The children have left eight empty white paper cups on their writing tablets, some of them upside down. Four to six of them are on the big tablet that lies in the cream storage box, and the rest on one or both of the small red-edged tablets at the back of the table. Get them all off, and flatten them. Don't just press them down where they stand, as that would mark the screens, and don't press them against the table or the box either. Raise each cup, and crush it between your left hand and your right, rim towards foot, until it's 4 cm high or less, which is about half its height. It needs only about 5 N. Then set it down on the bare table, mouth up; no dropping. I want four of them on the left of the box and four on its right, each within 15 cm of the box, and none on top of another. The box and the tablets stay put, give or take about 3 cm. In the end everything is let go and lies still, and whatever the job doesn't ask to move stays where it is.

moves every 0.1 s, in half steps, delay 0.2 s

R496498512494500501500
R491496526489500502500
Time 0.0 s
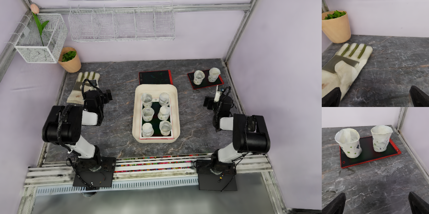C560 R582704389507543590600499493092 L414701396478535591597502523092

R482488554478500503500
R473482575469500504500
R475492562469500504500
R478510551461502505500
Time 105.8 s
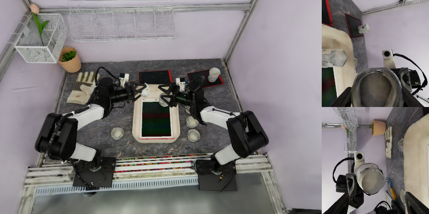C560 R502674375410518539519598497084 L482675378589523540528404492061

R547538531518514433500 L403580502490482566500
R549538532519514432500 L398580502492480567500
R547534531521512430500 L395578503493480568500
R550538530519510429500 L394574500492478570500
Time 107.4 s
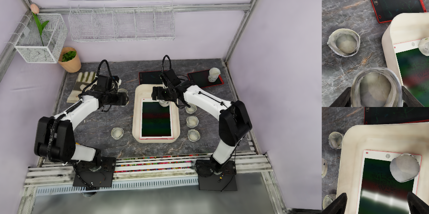C560 R500692379463585538593533517088 L452705378528585545596479481061

R563514536516508457500 L437556510500476533500
R559512532516508462500 L443546509501476528500
R557508531514508468500 L443540502499476524500
R554506531513508470500 L441540495499476522500
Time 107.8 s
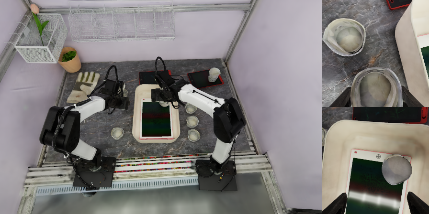C560 R502695380474588539596520518088 L451714381519587545597489481061

R551504532513506473500 L439538494497476520500
R551504532513506473500 L440540492495476519500
R551504529513506473500 L442540494494476518500
R550504530513506473500 L443540492494478518500
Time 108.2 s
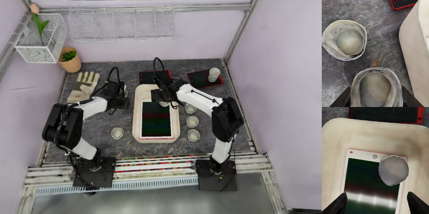C560 R503696380477589540597516519088 L451717382517586547598491481061

R550504530513506473500 L443536489494478518500
R550502530514508475500 L443530486494478518500
R550500530513508477500 L441526485494478518500
R550498530511508478500 L442526484492476517500
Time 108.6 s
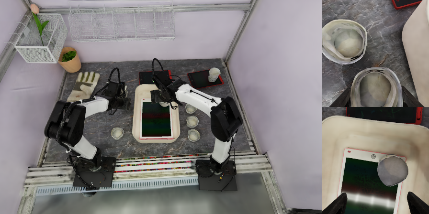C560 R503697380480589540597513520088 L451719383517586548598491481061

R548498529511508478500 L441526482491476518500
R548500529511508478500 L441526482491476518500
R543500526512508481500 L448524483491480516500
R536500522509506484500 L457516487493482512500
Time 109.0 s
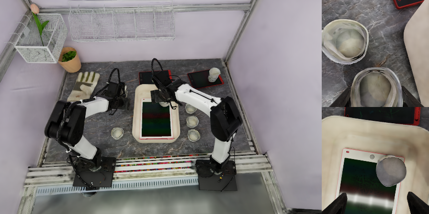C560 R504697381483589541598510520088 L449720382514587548598493482061

R529500517507506490500 L466510492496486509500
R522500511505504494500 L481504495498492506500
R510502503 L491502498
R503502500 L497500500
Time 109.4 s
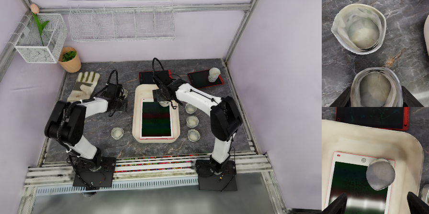C560 R508697383489589545598503518088 L444722381507589546599498489061

R500502497
R500502497
R498502496
hold
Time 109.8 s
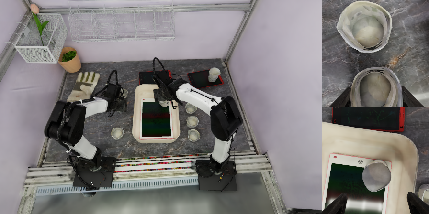C560 R508697384490589545598502518088 L444722381505589546600499490061

hold
R496496499
R496496499
R496496499
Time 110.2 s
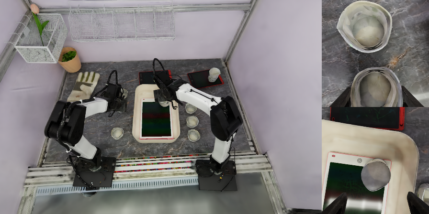C560 R509698383491589545598501518088 L444722381505589546600499490061

R497496500
R496516512 L502498501500500500524
R494536521 L502498501500500500524
R494536521 L502498501500500500513
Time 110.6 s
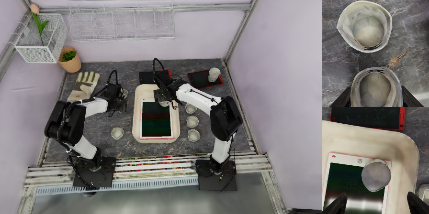C560 R508697384490588546598502518088 L444722381505589546600499490071

R497542520497500500496 L500482493500500500508
R498538516 L499470484500500500508
R497534513 L499460482501500498504
R497532513 L501456483
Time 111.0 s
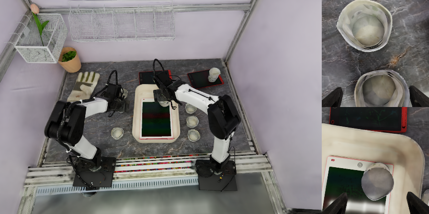C560 R508701386489588546598503517085 L443722380505589544600499490091

R499530512 L502464484
R500528510 L502472484
R501526508 L502476484
R502524507 L504474488
